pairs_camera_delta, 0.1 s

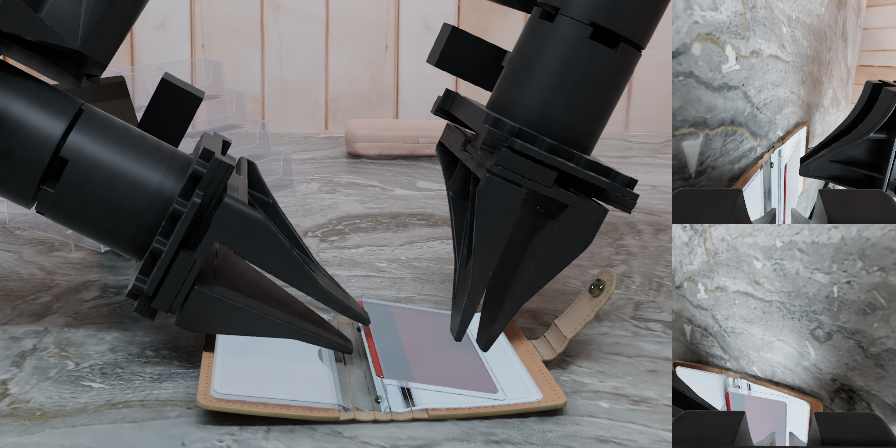R 68 46 425, -41 89 22, 91 37 20, 11. L 1 45 410, 87 44 22, 48 -85 -20, 13. Camera 187, 0 -96 -29

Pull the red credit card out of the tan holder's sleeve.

R: position x=+3 y=+5 z=-3 rotation rx=-0.5 ry=-0.8 rz=-0.7 grip=+2 | L: position x=+4 y=-2 z=+5 rotation rx=+0.1 ry=-1.0 rz=-0.4 grip=+1
